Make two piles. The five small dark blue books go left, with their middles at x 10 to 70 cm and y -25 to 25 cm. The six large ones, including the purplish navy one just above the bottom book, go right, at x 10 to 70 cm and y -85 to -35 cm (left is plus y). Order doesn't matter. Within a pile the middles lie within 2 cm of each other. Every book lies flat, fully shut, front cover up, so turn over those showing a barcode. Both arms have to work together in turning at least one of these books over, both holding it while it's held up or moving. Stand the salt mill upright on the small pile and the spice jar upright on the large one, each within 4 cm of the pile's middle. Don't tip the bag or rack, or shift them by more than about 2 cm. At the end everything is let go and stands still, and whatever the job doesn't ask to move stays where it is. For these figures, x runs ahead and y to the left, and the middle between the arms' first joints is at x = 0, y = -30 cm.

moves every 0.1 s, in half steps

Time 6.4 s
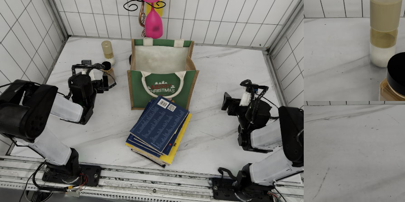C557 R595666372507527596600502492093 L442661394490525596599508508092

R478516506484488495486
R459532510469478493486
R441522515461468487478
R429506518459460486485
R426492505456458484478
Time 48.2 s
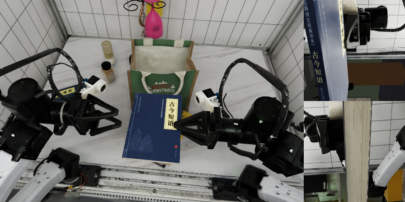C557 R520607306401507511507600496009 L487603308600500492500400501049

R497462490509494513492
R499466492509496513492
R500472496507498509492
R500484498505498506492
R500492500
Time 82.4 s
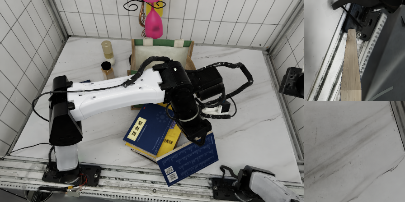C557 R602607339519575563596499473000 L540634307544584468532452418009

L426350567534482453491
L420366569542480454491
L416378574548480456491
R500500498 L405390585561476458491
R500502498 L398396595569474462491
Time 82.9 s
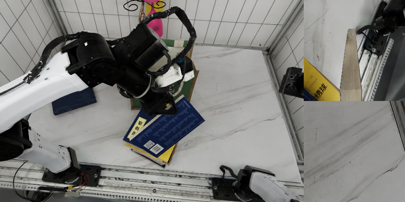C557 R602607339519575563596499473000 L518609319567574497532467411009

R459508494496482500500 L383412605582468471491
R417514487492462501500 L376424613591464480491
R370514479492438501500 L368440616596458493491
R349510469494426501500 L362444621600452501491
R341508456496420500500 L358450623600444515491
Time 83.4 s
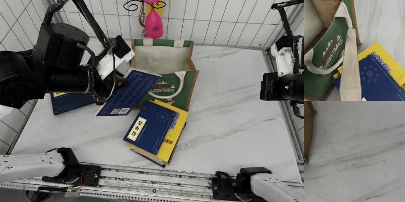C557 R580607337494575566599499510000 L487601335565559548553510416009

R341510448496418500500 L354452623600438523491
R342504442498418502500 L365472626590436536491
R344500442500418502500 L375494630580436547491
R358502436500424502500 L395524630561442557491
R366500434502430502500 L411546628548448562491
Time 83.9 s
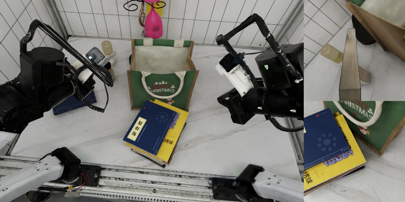C557 R547607323457575550575499566000 L460611354524545586565558451009

R392500441502444502500 L416558618536454563491
R417500449502456502500 L415562610530458564491
R452498474502478502500 L414568594524464564491
R475496490502490504500 L413574582518468567491
R488496501 L417572562513472561491
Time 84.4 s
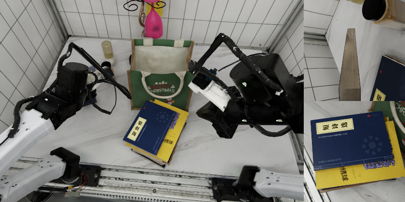C557 R535608314447576538557499582000 L445637368487549586542581460009

R492494505 L422564547511476555491
R492496505 L442566523502484544491
R492498505 L458576504491492535491
R494498503 L478538504498494520491
R496500502 L485504511507494509491
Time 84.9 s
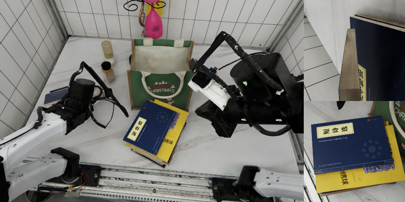C557 R534607315445574539557499582000 L434660367468555577517584448009

L492472521516494503491
L492468523518492500491
R500504500 L492470521516492501491
R502504500 L492472519516492501491
R502506500 L493476517514494501491
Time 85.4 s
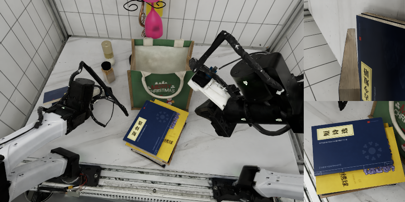C557 R534606315445574539557499582000 L433659368467551579517586451009

R502504500 L497480514510496499491
R502504500 L499488510506498499491
L501492506
L502494504
L502494502
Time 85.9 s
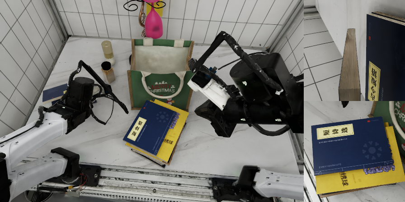C557 R534607315445574539557499582000 L433657370465549580518587454009

L502496502
L502496502
L502496502
L502496502
L502496502
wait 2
L502504498
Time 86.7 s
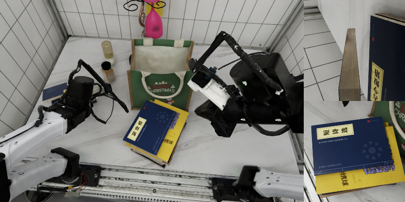C557 R534607315445574539557499582000 L433656370465548580518588455009

L502504498
L502504498
L500504498
L500504498
hold
R502518496487508507514 L502524500502500498491
R503532494473516516509 L504546500506500495492
R507544493464524523512 L503566494500502498514
R507534493461530534500 L501576488494502499506
R507528489462534542511 L506550495487504493518
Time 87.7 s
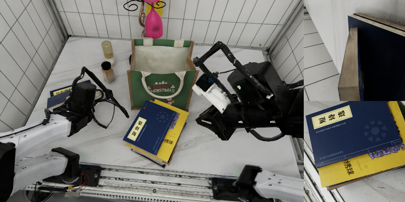C557 R538616314447578533566513574014 L433664369465550579517586453018

R505530490460536546508 L512532503483508487511
R505536490458538548512 L511530511476506482524
R505536490456540548508 L506534518470504479516
R501536490458538550512 L500548520466502479518
R499536490458538550508 L493558517464502483510
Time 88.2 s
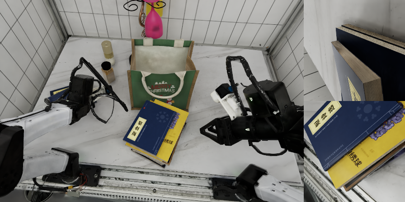C557 R544629312438572530577549542034 L433668374471563572524578442051

R497536490460536552512 L493560509467500487505
R495534492460536552508 L490554501473498490500
R493536495462534552500 L499546466478496496500
R493536495462534552500 L506542433480494500500
R494532497468530549500 L516530404478496502500
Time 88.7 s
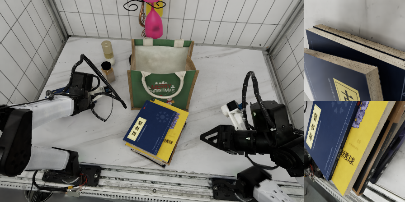C557 R547642311429563531567574504044 L432674373472572564527570433053

R494528499470528547500 L520520386476500502500
R492524501476524542500 L546520380451516496478
R492522501479520540500 L569534373427530492478
R494512503489514531500 L606516356402536481466
R497502508496512524500 L632486338389532472477
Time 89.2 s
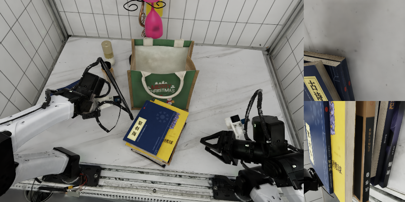C557 R549651311423554535550584480044 L445671360483584552518555418022

R495490507503506516500 L650448338391514466478
R492486505505500512500 L652430338391498468490
R492484503507498507500 L631444366404480478500
R494484503505498508500 L611460392415468490500
R494486503505498506500 L555514421438474503500
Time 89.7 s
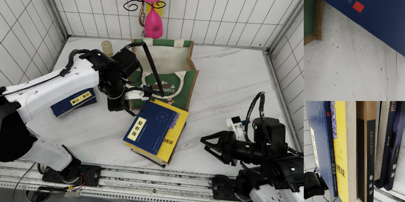C557 R549652312422551537545586478044 L480654347510599511517509402000

R494488503505498506500 L515552442461486510500
R494490503504498504500 L485560449473492512500
R496492502 L484552455479494512500
R498496500 L500528480490496505500
L510514501500498500500
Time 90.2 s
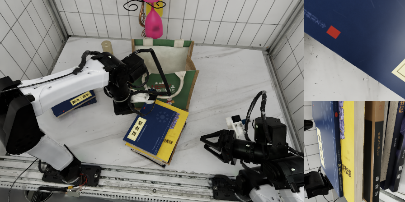C557 R548650312421548538543588479044 L484659343509600502522500403000

L506514499
L499514492496498504500
L495516484493498507500
L492516481491498509500
L492516479489498507500
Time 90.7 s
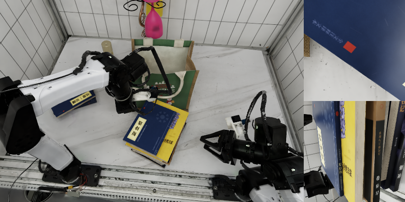C557 R548650312421548538543588480044 L485658346511599506523503403000

L490516479489498507500
L490516481489500507500
L490512483491500507500
L493510485492500505500
L495506488494500503500
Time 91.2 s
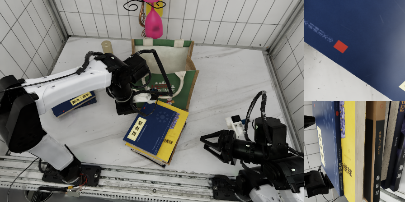C557 R548650312421548538543588480044 L485660344508600503523501403000

L495504492
L497504494
L498504496
hold
hold
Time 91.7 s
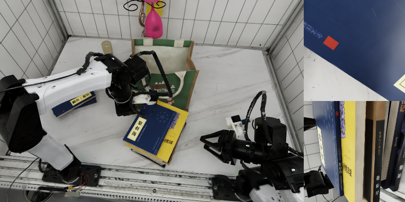C557 R548650312421548538543588480044 L484661343508600501523499403000

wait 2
L520496500504496500500
L540494496508494497500
L557492491508494497500
L567490490508494495500
L570488496508494495500
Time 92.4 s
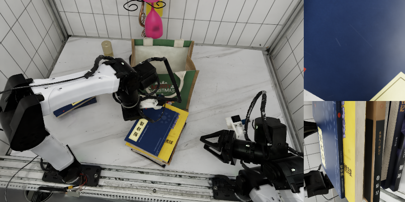C557 R548650312421548538543588480044 L490661339507600500523499403000

L572488492507494493500
R502500504 L571488490505494493500
R503498506502502500500 L571490488505494493500
R499502514504506500500 L569490486504496496500
R494506523506508499500 L567492484
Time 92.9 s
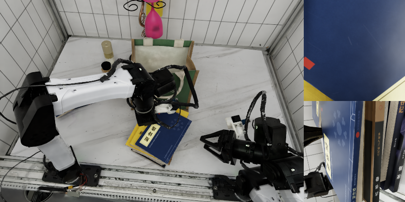C557 R548651312421548538544588480044 L503661334507600501523500403000

R487512529508508501500 L545490488502500500500
R481512534510508503500 L521488492500502502500
R477512536510510503500 L495454507502498500500
R475508536510510505500 L478422518504494498500
R471502537511510507500 L476392506509488487500
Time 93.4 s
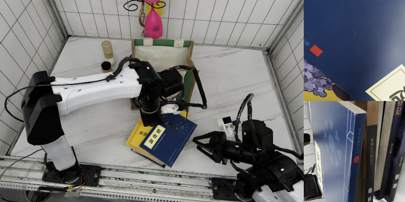C557 R543657314421548538544588481044 L506656333506600501523500403000

R467500539511510507500 L475372488514486479500
R470504527502506504500 L463344471519482464500
R475506516496502500500 L457326466522478454500
R487500513 L448316460523478446500
R493494513 L444316459523478442500
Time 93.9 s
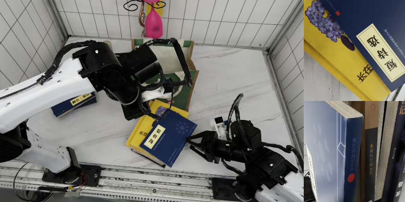C557 R538660316421549536545587479044 L498627327531594514534503406000

R495490512504504504500 L440334461521480442500
R497492510 L441350463519482442500
R497494508 L447384469514488455500
R499494508 L453406472511492463500
R499496506 L475442486508494477500
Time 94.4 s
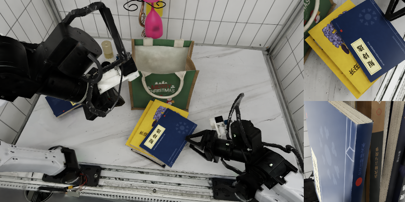C557 R538659316420548537543588480044 L487603319556579525541500409000

R498496504 L490468497505496488500
L500480504503496492500
L505482508505496493500
L505480508505496492500
L505480508505496492500
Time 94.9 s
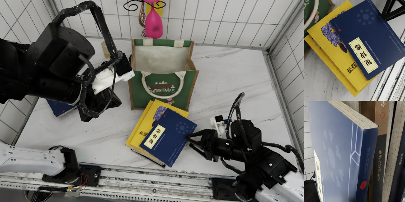C557 R538659317420547538543588480044 L486602318558578525541499409000

L505480508505498492500
L505482508505498493500
L505486506506498495500
L503492506
L502498504
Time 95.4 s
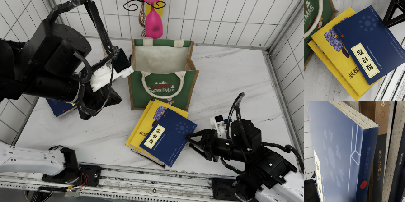C557 R538659317420547538543588480044 L486600319559576528542500409000

hold
hold
hold
hold
R512512503495522494500 L506510495485494491514
R523524508491546491500 L513516491470488483508
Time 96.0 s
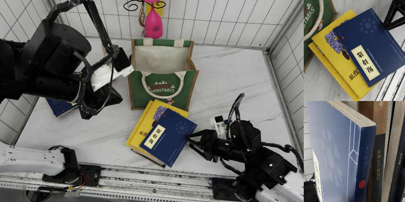C557 R537659316422548539543588479044 L487600319560575527544497410006

R512512495496544496500 L517516488461482473511
R503500490500540504500 L517508486459480466500
R485484507505526510500 L519500484456478460511
R470472527507514513500 L519496484452476454508
R468470549507514511500 L519494484450476452511
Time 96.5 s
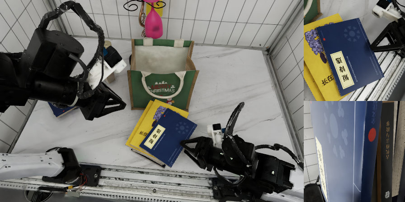C557 R533658311424547545540589476044 L488603318569569522554471421020

R460466544509508511500 L519496484447478450508
R465468531507502509500 L519496484445482451511
R472470525507502507500 L519496482445484451508
R485472515504502504500 L519494482445488449511
R495476508502500500500 L518492480445490449507
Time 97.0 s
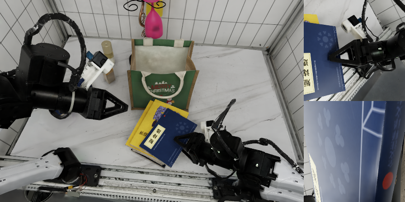C557 R528660316427550546542587474044 L488605317584551516552431449039

R499464506504500504485 L516492480443494449511
R500456504504500504485 L516488478443498449508
R500446504507500505474 L512490479443502449506
R497432508509500509481 L510488477443506449500
R493428511509500509479 L503486472447512450500
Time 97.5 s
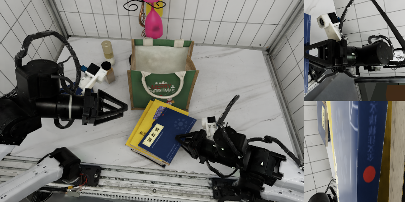C557 R527651317424544548537590476012 L489608315595529511531407481049

R495454508504500502486 L501484468450518452500
R498446500500496498492 L497486466458522458500
R494414497502494502492 L493486464465526463500
R476358482510478527492 L491482463475526472500
R459316469519464553492 L488478461484526477500
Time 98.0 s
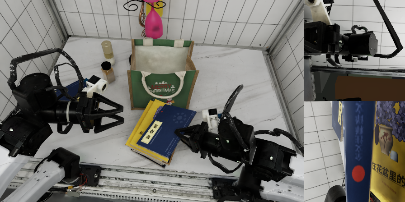C557 R525639317421541545535591478009 L488608312600508500508400504049

R461300449526448564492 L491470463498522482500
R466286435532440567492 L491468467509516485500
R478284428538438565492 L494474476509512491500
R489290423542440561492 L497488484506508495500
R489350441530452544492 L499498492502506498500
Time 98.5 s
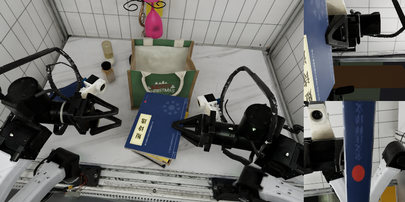C557 R520611308403510521509599494009 L487603308600500494501400501049

R486406459516462527492 L499500494
R488444475511476515492 L499502494
R495456484509486511492 L500506496
R505448486511492515492 L500506496
R509442487514494517492 L500506498
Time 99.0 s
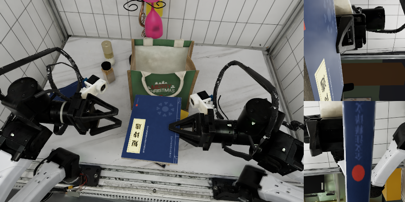C557 R517609305401509510508600494009 L487603308600500492500400501049

R509442489514496517492
R509442491514496517492
R507448493511498515492
R506462495509498511492
R502482498505500506492
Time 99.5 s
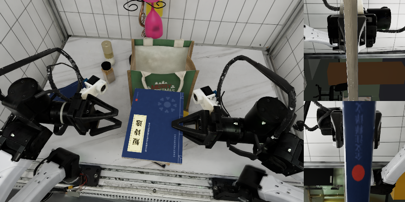C557 R518602304400500508501600500009 L487603308600500491500400501049

hold
R500504502
R500506502
R500506502
R500506502
R500506502
R500506502
R500506502
R500506502
R500506502
R500506502
R500506502
R498506502
R498506500
R498506500
R498506500
R498506500 L524494516504488498500
R498504500 L549488534506476495500
R500504500 L568490522506484495490
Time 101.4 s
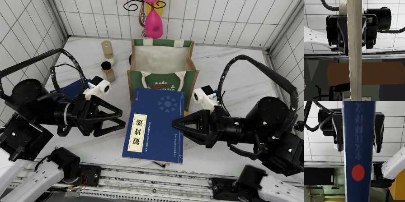C557 R518601304400500508500600501009 L489603307600499492499400500049

R500504502 L572496520502486498490
L549500514500490500464
L528500503502496502470
L510494505504496500474
L506496503502498500489
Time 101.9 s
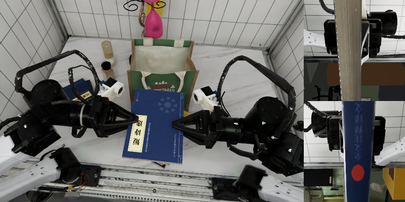C557 R518603304400502508501600499009 L498604306600500492500400502008

R498506498498498498527 L506498503502498500492
R496518496495496494527 L506498503502498500492
R507534489489490489531 L507498509500496500492
R519550482482486483512 L505496512500494500492
R547552486485492485506 L481480552501464492492
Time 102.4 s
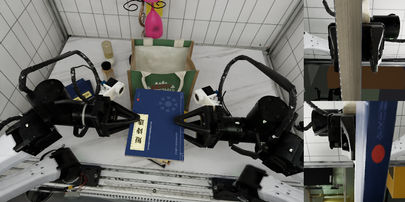C557 R519603304400502508502600499045 L499605308600502494502400503008

R569548488489496487500 L456462592503434486492
R551542510514508473490 L427470633499406484492
R518538526534516457490 L410486657493390485492
R496542526554510435483 L394506662485386485492
R497544538569510420488 L382520663479386486492
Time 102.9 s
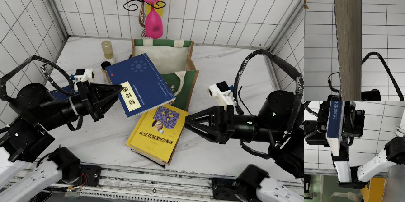C557 R527605307402512516514598512030 L487603330589496545494400503008

R510552539576504409483 L363522653478386484492
R519558534578498401489 L350516640482388481492
R530560525575486397487 L342522618484392481492
R540558519573478395492 L338528603486394483492
R547556514567470396492 L345566582477402494492
